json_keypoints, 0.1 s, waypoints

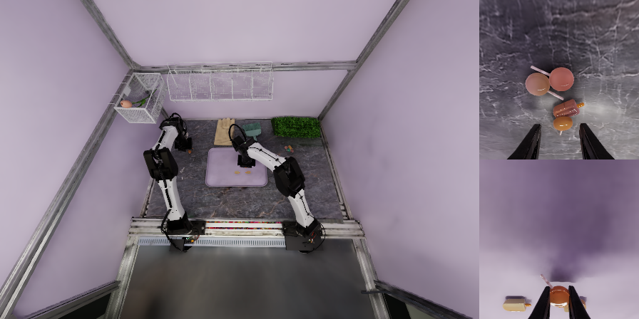R 351 -16 26, 0 3 -100, -4 -100 -3, 20. L 471 370 30, 1 0 -100, 16 -99 0, 39. Camera 0 0 850, 44 3 -90, 1 -100 -3
{"right": {"points": [351.3, -19.8, 146.4, 352.1, 4.1, 27.1, 350.4, -35.9, 25.8]}, "left": {"points": [469.9, 370.1, 149.8, 475.3, 341.4, 29.8, 466.2, 399.3, 29.9]}}

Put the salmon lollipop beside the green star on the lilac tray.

{"right": {"points": [352.8, -24.6, 129.8, 349.8, -6.1, 10.1, 348.4, -40.3, 9.7]}, "left": {"points": [471.9, 364.2, 122.0, 469.5, 334.6, 2.0, 460.4, 392.6, 2.3]}}
